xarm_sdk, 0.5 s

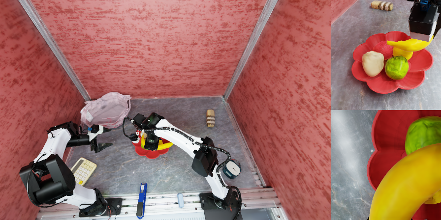R 254 38 147, -1 7 -100, 98 -17 -2, 25. L 293 261 205, 27 -88 -40, -96 -26 -9, 80. Camera -62 -17 865, 62 -3 -78, -5 -100 0
right.set_servo_cartesian([253.7, 37.8, 147.0, -178.8, -4.1, 79.8])
right.set_gripper_position(217)
left.set_servo_cartesian([292.5, 261.3, 204.5, -167.4, -65.9, -86.5])
left.set_gripper_position(709)

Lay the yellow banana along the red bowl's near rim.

right.set_servo_cartesian([253.0, 40.1, 147.7, -179.4, -1.2, 99.2])
right.set_gripper_position(0)
left.set_gripper_position(719)
